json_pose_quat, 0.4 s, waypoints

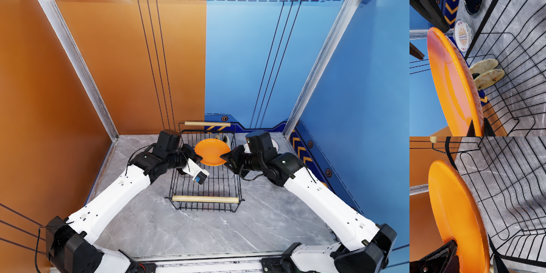R 312 -71 303, 53 58 -61, -45 -42 -79, 29. L 331 32 291, 46 -67 -58, -34 47 -81, 6. Camera -99 34 852, 70 -4 -71, -4 -100 1
{"right": {"position": [0.312, -0.071, 0.303], "rotation": [0.413, -0.830, 0.343, -0.149], "gripper": 0.029}, "left": {"position": [0.331, 0.032, 0.291], "rotation": [0.131, -0.268, 0.848, -0.439], "gripper": 0.006}}

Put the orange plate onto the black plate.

{"right": {"position": [0.319, -0.067, 0.294], "rotation": [0.412, -0.828, 0.347, -0.155], "gripper": 0.019}, "left": {"position": [0.333, 0.033, 0.291], "rotation": [0.135, -0.270, 0.847, -0.438], "gripper": 0.001}}
